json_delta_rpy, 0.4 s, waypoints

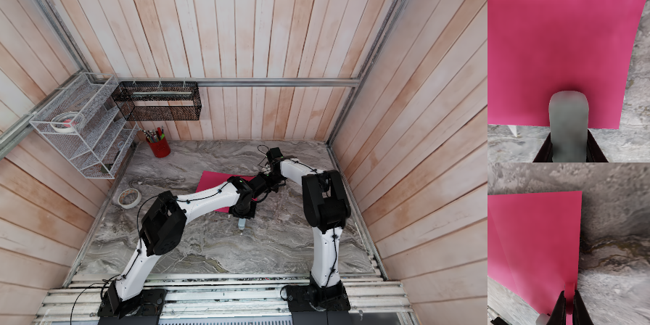R 410 -136 38, 8 45 -89, -17 -87 -46, 8. L 296 -65 31, 12 -4 -99, -21 -98 1, 28. Camera -51 -59 800, 64 -1 -77, -2 -100 0

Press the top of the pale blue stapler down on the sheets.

{"right": {"position": {"x": 0.0, "y": 0.0, "z": -0.2}, "rotation": {"roll": 0.0, "pitch": 0.1, "yaw": 0.0}, "grip": 0.00}, "left": {"position": {"x": -8.9, "y": 7.5, "z": -8.7}, "rotation": {"roll": 2.0, "pitch": 2.0, "yaw": 0.0}, "grip": 0.00}}
